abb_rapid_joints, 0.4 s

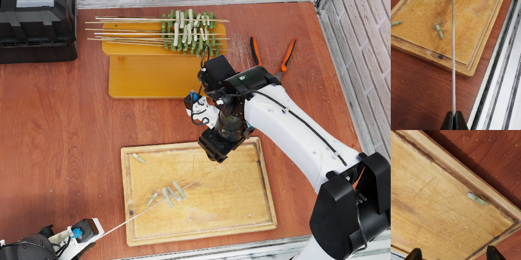R joints 27 102 83 -72 -1 -17, 288 -156 114, -4 1 -100, 69 -73 -3, 59. L joints -67 25 20 -40 -5 -5, 90 123 105, 35 -61 -71, -87 -49 0, 1. Camera -4 -5 872, 40 -11 -91, -5 -99 10
T_ROB_R: MoveAbsJ [27.5,102.1,82.7,-71.5,-0.9,-16.8], vmax, fine, tool0;
T_ROB_R: g_MoveTo 58.6;
T_ROB_L: MoveAbsJ [-67.4,25.3,20.1,-39.8,-5.4,-4.7], vmax, fine, tool0;
T_ROB_L: g_MoveTo 0.9;

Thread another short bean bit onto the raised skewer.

T_ROB_R: MoveAbsJ [23.6,107.1,77.2,-60.0,0.0,10.5], vmax, fine, tool0;
T_ROB_R: g_MoveTo 59.6;
T_ROB_L: g_MoveTo 0.0;
